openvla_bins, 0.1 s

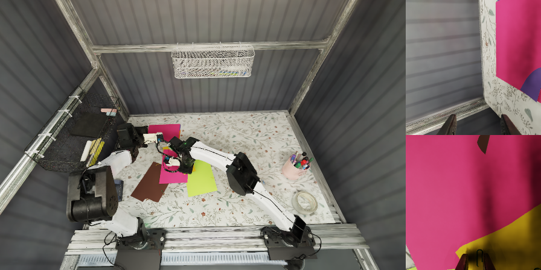R -92 190 876, -15 59 79, 14 -78 61, 16. L -298 -21 863, 10 -42 90, -2 91 42, 44. Camera 821, -3 -62 -79

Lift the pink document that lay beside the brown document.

128 128 128 128 128 128 45 128 128 128 128 128 128 120
